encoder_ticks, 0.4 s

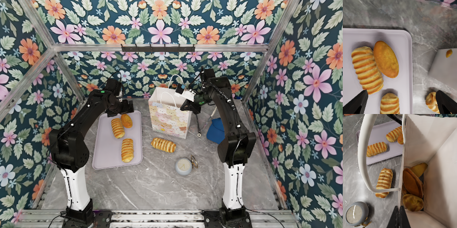R joints 11 123 136 -83 -41 -61, 434 -115 267, 12 68 -72, 98 -20 -2, 2. L joints -11 118 111 -57 3 -21, 491 198 173, 42 -12 -90, 11 -98 18, 94. Camera -105 -61 893, 63 0 -78, 0 -100 0
2169,3450,3594,1106,1584,1356,2,1922,3391,3312,1402,2079,1809,94

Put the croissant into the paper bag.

2169,3450,3594,1106,1584,1356,0,1835,3604,3520,1235,1796,1549,94
